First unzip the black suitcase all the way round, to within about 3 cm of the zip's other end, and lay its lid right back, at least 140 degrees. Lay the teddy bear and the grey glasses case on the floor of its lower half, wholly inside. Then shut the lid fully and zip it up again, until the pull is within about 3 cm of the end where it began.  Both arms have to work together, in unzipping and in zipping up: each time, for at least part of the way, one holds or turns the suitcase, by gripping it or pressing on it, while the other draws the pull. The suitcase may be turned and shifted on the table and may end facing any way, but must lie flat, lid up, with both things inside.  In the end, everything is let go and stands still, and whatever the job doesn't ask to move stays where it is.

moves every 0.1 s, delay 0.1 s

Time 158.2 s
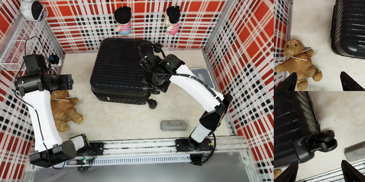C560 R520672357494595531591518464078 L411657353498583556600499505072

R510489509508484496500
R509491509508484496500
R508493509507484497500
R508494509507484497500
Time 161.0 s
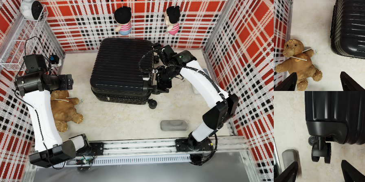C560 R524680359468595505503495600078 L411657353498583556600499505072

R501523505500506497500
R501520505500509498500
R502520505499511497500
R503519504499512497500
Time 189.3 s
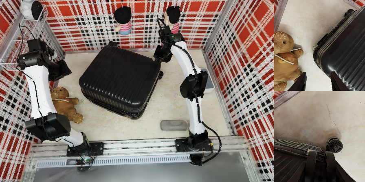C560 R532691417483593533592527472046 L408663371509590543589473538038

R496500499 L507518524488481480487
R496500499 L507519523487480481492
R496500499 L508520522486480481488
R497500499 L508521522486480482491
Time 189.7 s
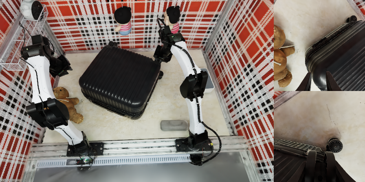C560 R532691417483593533592527472046 L407669380517592536574464557022

R497500499 L508523520485480482488
R497500499 L508525519485479482493
R497500499 L509528518484480483488
R497500499 L511531517483480484492
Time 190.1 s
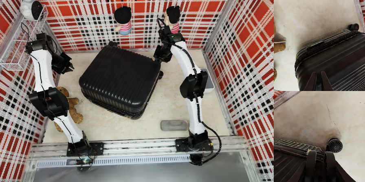C560 R532691417483593533592527472046 L407676388524592530556462574004

R497501499 L515533510484486487500
R497500499 L517531502487491491500
R497500499 L517527496489495494500
R497500499 L512520496492497495500
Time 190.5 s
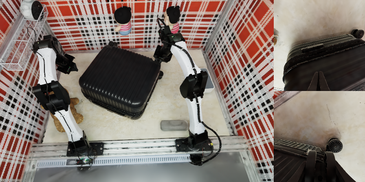C560 R532691417483593533592527472046 L409685392530593522542467585000

R497500499 L510516497494498496500
R497500499 L508516497495498497500
R498501499 L509519495494499497500
R498500499 L510516495494499497500
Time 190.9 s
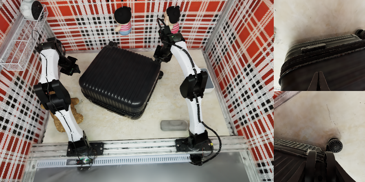C560 R532691417483593533592527472046 L411690392531593519539469587000

R498501499 L509512495495500498500
R498500499 L508512495495500498500
R498501499 L508513494494500498500
R498500499 L507513494494499498500
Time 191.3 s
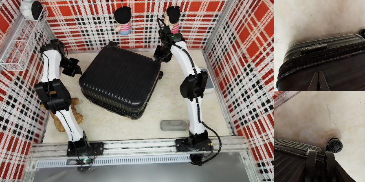C560 R532691417483593533592527472046 L413693392532593517539470587000

R498501499 L506511494495499498500
R498500499 L505510494495499498500
R498501499 L504507494496500498500
R498500499 L504505495496500498500
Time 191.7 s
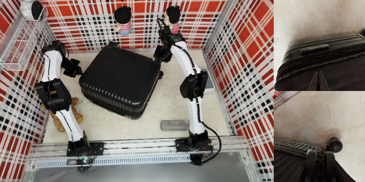C560 R532691417483593533592527472046 L413694392532593517539471588000

R498501499 L504505494496500498500
R498500499 L504505494496500498500
R498500499 L504505494496500498500
R498500499 L504504494496500498500
R498500499 L504503496497500499500
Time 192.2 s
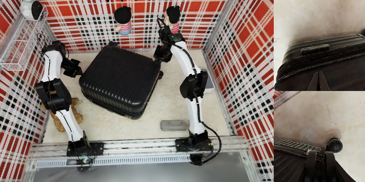C560 R532691417483593533592527472046 L414695391532593516539472588000

R498500499 L502503497
R498501499 L501503498
R498501499 L500503499
R498500499
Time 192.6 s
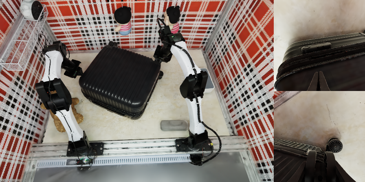C560 R532691417483593533592527472046 L415695390533593514539473588000

R498500499
R498500499
R498500499
R498500499
R495501497499497500490 L504500496497500499500
R493502495499495501490 L509500491495500498500
R487503491497492501490 L514499485492501496500
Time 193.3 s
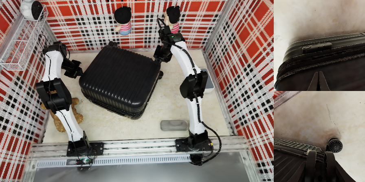C560 R532691417483593533592527472046 L415696390533593512538475589000

R482504487496488502490 L516497481491501495500
R475505484495483502490 L516497470488499494500
R468506481494478503490 L519496457484497492500
R462506479494475503490 L523494446481495491500
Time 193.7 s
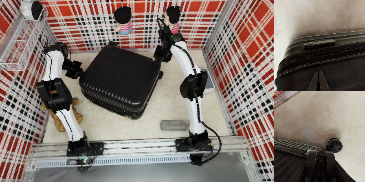C560 R532691417484593533592526472046 L416697388535593509537477590000

R457507476494472504490 L527490439479495490500
R456507475494472504490 L529486441480494490500
R456507475495472505490 L531484444482494489500
R456507476495473505490 L531483448485493489500
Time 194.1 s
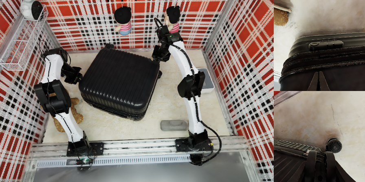C560 R529691418482593532595525479046 L416699378535594501531488594000

R456507476496474506490 L532482451487493488500
R456507477497475506490 L533481453488492487500
R456508478497475506490 L533480455489492487500
R456508477497475506490 L534481456489492487500
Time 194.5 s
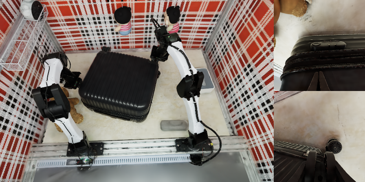C560 R526691418480592533596525487046 L417699369533594497524494597000

R456508476497475506490 L534481457490492486500
R455508475496474507490 L534481458490492486500
R454508474496473507490 L535481458490492486500
R453509473495473507490 L535481459491492486500
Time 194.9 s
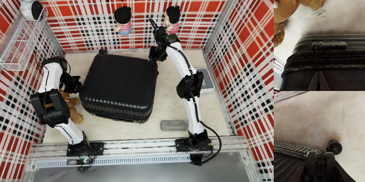C560 R523691418478591535596526494046 L418699361533594496516499599000

R452509473496472508490 L535482459491492486500
R451509472496471508490 L535482461492492485500
R451509472496471509490 L535483462493492485500
R451509471495471508490 L534483465494492486500
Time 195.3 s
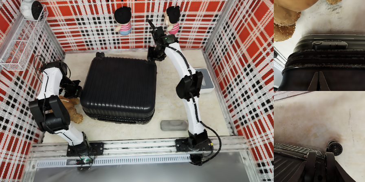C560 R519691419474590535596527502046 L420698353533594495509503600000

R452510470495471508490 L533483468496493486500
R453510469494472508490 L532484472497493486500
R456510470494474508490 L530485479498495485500
R458510470494475508490 L530485483498496485500
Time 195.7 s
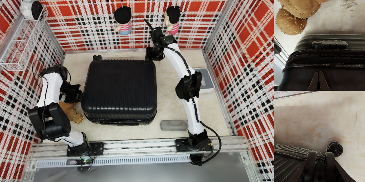C560 R516691418471589535596528509046 L422698346533594495503505600000

R458510470494475508490 L529486485499496486500
R457510469494474508490 L529486484499496486500
R456510469494474507490 L529486482499496486500
R456510469494474507490 L529486483499496486500
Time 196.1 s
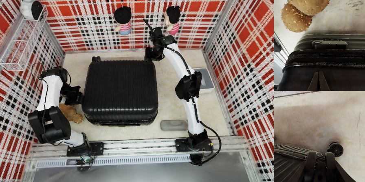C560 R515691418469588535595528511046 L423697343533594495499505600000

R458510469494475507490 L528487486499497486500
R459510469493476507490 L527487489499498486500
R461510469493477507490 L526487492500499486500
R461510469493477507490 L526487492500499486500
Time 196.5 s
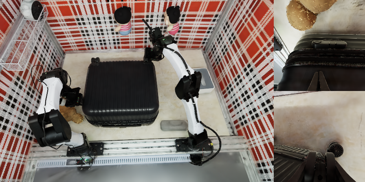C560 R514691418469588535595528514046 L424697342534594496497505600000

R461510469493477507490 L526487492500499486500
R461510469493477507490 L526487492500499486500
R461510469493477507490 L526487493500499486500
R461510469493477507490 L526487493500499486500
R461510469493477507490 L526487493500499486500
R461510469493477507490 L526487493500499486500
R469508477495482505490 L519490494500500489500
R478505484496487504490 L513493496500500493500
R486503491498492502490 L506497498500500496500
R493500498500497500490 L500500499500500499500
R493500497499496500527 L494489499504500499514
R492500497499496501527 L487477500508501499510
R495486493501497503524 L485476508510508502512
R508474496500505505500 L484478515512516506500
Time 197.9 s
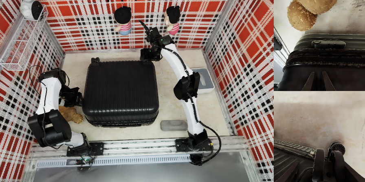C560 R511691417468588534594525523071 L422696342535594498496503600011

R509476495499506506500 L491486512509515506500
R508461496503506508500 L490490514507517507506
R506452500507508511500 L488489518508520509506
R506451501507509511500 L489488517508517509500
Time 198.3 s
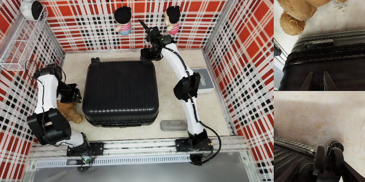C560 R511689415469589533594523525072 L419692347532595502509495599018

R517452505512503514500 L488487520510519510507
R528454511516499517500 L486485523510520511507
R538460513520495520491 L485481532512523512510
R546469516522494519491 L485479536513525513507
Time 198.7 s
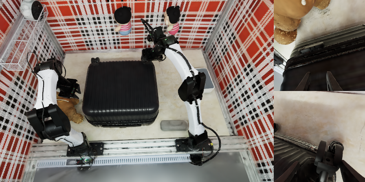C560 R513685412460585535590527535070 L417689354526596504526489596027

R551486518523496517489 L487478536513526514510
R554496519524497515494 L487477536513525514507
R545494519519502511500 L490482525510519511500
R545503511516504509493 L491483524509518510507
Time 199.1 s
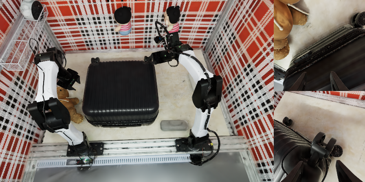C560 R521684409440570539575534557059 L414684365518598511548482586038

R545513504514504508493 L492483525509518511506
R547517499510505507500 L493483526509517510500
R548525492506505506494 L495483527509517511507
R538518490509503509495 L496483527509518511507
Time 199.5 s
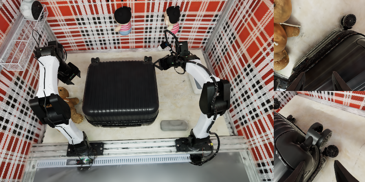C560 R528690406432561541567529568051 L413681373514598515562480576046

R531504489513502511500 L497483528509517510500
R526493487516501512494 L499485528510517510506
R522489487518500512494 L500486528509517511506
R523492485516501511500 L501487528509517511500
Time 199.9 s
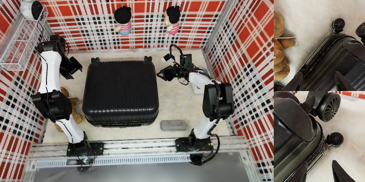C560 R532700395425554537558528576044 L414678381510598519574480564055

R520495482515500511500 L503487532510518511507
R517495480514499511500 L504489531510518510507
R515494478514499511500 L504489531510518510500
R513493477513499511492 L507491532511518510506
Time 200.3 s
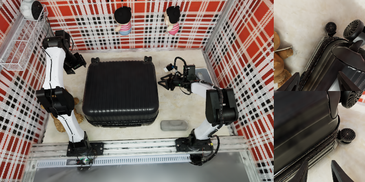C560 R532705383417543534547522586042 L417677388507597522585482550062

R511492475513499510492 L509491534512518511506
R510492475512499510495 L510492535512517511500
R510492474512498509500 L512493536512517511506
R509493473511498509500 L513494537512517510506
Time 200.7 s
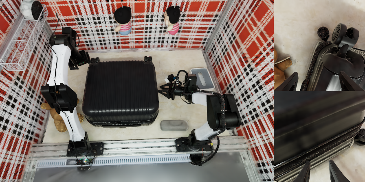C560 R531708370410533529535514593035 L422678396505596526593486534069

R509493472510498509500 L514495536512517510500
R508494470509498509493 L515496535512517510505
R507493470509498508493 L515497534512516509505
R506493472509498507500 L515497533512515509500
